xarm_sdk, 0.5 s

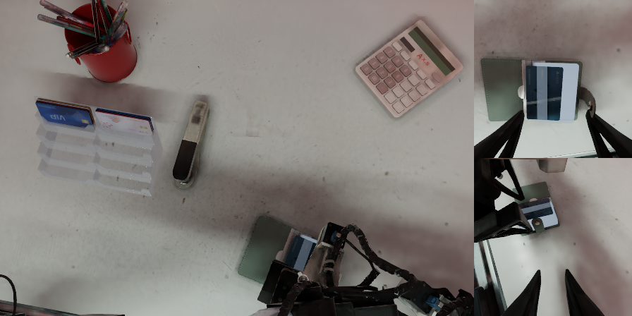R 161 -248 65, 31 59 -75, 88 -47 -1, 35. L 162 -107 36, 28 -5 -96, -17 -98 0, 85. Camera 158 -5 817, 23 6 -97, 18 -98 -1
right.set_servo_cartesian([161.1, -248.3, 65.2, -179.0, -41.5, 61.1])
right.set_gripper_position(330)
left.set_servo_cartesian([161.6, -106.8, 36.3, -179.8, -16.5, -10.0])
left.set_gripper_position(806)

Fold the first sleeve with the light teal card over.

right.set_servo_cartesian([161.3, -248.3, 65.4, -179.2, -41.5, 61.2])
right.set_gripper_position(336)
left.set_servo_cartesian([164.7, -101.5, 22.1, -178.8, -19.6, -11.6])
left.set_gripper_position(809)
